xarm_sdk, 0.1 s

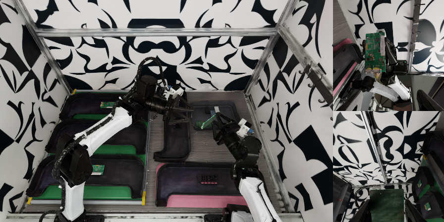R 337 -253 284, 92 40 2, -2 11 -99, 47. L 325 -132 332, -25 -96 -15, -9 -13 99, 72. Camera -104 -43 911, 61 -1 -79, -1 -100 1
right.set_servo_cartesian([336.8, -253.1, 284.4, -88.6, 6.5, -66.5])
right.set_gripper_position(440)
left.set_servo_cartesian([324.7, -131.7, 332.1, 98.4, -3.1, -14.8])
left.set_gripper_position(677)

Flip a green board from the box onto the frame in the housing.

right.set_servo_cartesian([324.7, -247.6, 314.1, -81.9, 4.0, -64.4])
right.set_gripper_position(341)
left.set_servo_cartesian([321.5, -143.2, 329.1, 98.0, -3.2, -17.3])
